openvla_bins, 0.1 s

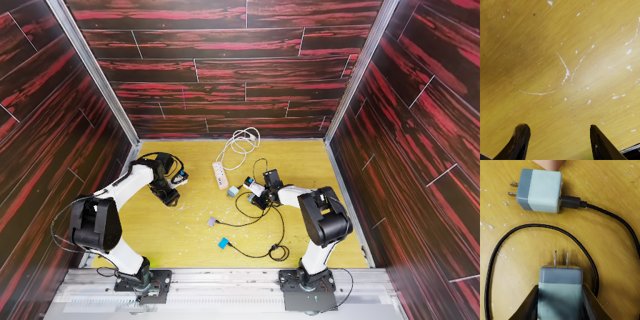R 71 185 961, -46 27 85, 58 -63 52, 41. L -303 174 881, 2 62 79, 77 49 -40, 61. Camera 891, -1 -63 -78

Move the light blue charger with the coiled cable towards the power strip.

127 126 125 128 128 128 93 128 128 128 128 128 128 168
